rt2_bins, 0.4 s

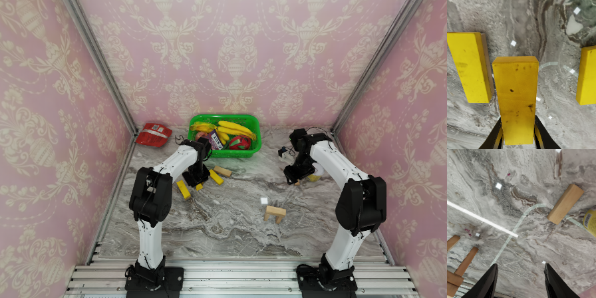R 344 -236 125, 0 1 -100, 50 -87 0, 53. L 349 174 70, -4 3 -100, 54 -84 -5, 29. Camera -109 58 897, 62 0 -78, 0 -100 0

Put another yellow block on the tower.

0 152 111 115 128 129 92 108 125 141 122 129 129 126 255
